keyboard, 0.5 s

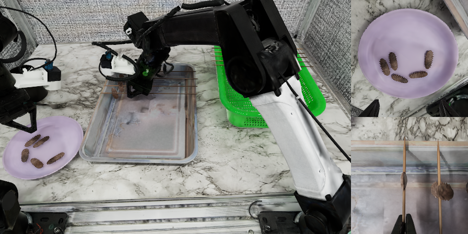R -146 450 495, -53 85 1, 4 2 100, 2. L -354 370 328, 0 100 -1, 71 -1 -71, 67. Camera 500, -2 75 66, 100 2 0

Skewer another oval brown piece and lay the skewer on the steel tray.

R> a1 f2 z25 L> f1
